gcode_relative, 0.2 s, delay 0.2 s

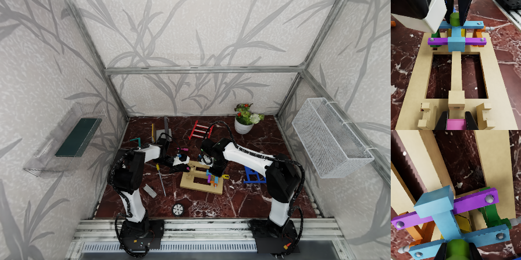R 245 -61 86, 0 -2 -100, 87 -49 1, 20. L 276 101 72, -16 -85 -50, -98 18 0, 16. Camera -119 46 888, 64 1 -77, 0 -100 -1

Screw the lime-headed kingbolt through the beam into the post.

T1 G91 G1 X0.9 Y-0.6 Z0.8 A0.0 B0.0 C2.1 S38.5
T2 G91 G1 X0.0 Y0.0 Z0.0 A0.0 B0.0 C0.0 S8.8
